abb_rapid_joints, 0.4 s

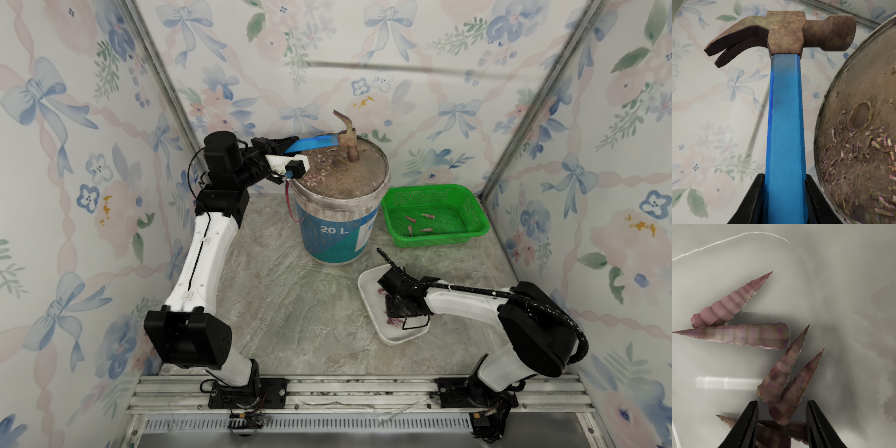R joints 44 91 45 -31 12 41, 234 -127 20, 29 0 -96, 4 -100 1, 34. L joints -3 89 98 -9 41 75, 449 172 479, 71 -70 -1, -20 -19 -96, 25. Camera -119 78 884, 63 -1 -78, 0 -100 1
T_ROB_R: MoveAbsJ [44.1,91.3,45.1,-31.0,11.7,40.7], vmax, fine, tool0;
T_ROB_R: g_MoveTo 34.1;
T_ROB_L: MoveAbsJ [-2.7,89.3,97.7,-8.8,41.4,74.5], vmax, fine, tool0;
T_ROB_L: g_MoveTo 24.6;

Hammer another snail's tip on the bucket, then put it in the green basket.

T_ROB_R: MoveAbsJ [43.9,92.5,45.2,-29.7,11.8,40.9], vmax, fine, tool0;
T_ROB_R: g_MoveTo 34.4;
T_ROB_L: g_MoveTo 0.0;
